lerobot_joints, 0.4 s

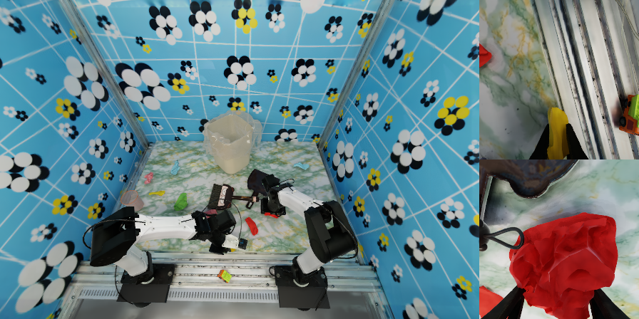R joints 21 90 49 -41 3 23, 266 -212 36, 15 0 -99, -5 -100 -1, 68. L joints -66 94 50 -27 16 36, 96 -18 42, -12 -39 -91, -97 25 1, 17. Camera -116 -71 874, 65 2 -76, 2 -100 -1
{"right_j1.pos": 21.4, "right_j2.pos": 90.2, "right_j3.pos": 49.3, "right_j4.pos": -40.6, "right_j5.pos": 3.0, "right_j6.pos": 23.1, "right_grip.pos": 73, "left_j1.pos": -65.5, "left_j2.pos": 93.9, "left_j3.pos": 50.1, "left_j4.pos": -27.0, "left_j5.pos": 15.5, "left_j6.pos": 35.8, "left_grip.pos": 18}

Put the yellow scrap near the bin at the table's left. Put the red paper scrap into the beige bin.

{"right_j1.pos": 21.4, "right_j2.pos": 90.2, "right_j3.pos": 49.4, "right_j4.pos": -41.0, "right_j5.pos": 3.0, "right_j6.pos": 23.5, "right_grip.pos": 69, "left_j1.pos": -65.5, "left_j2.pos": 93.7, "left_j3.pos": 50.3, "left_j4.pos": -27.2, "left_j5.pos": 15.5, "left_j6.pos": 36.2, "left_grip.pos": 14}
